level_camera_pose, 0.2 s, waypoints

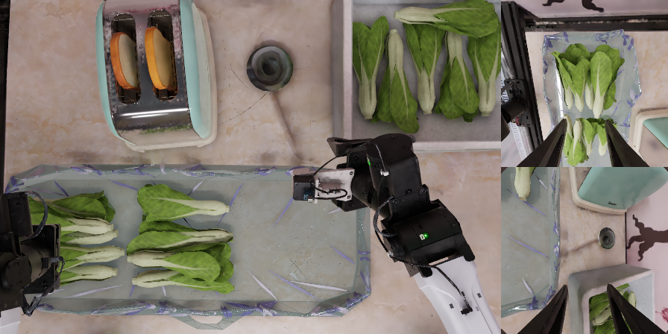R 116 786 47, -41 80 43, 1 -46 89, 56. L -363 779 -111, -20 98 -1, -1 1 100, 56. Camera 953, -3 100 4, 100 3 0
R529696262459580543501454589056 L409695222480598499499501600056

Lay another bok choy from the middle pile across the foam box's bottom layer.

R515696247460584536508464593055 L409695222480598499499501600055
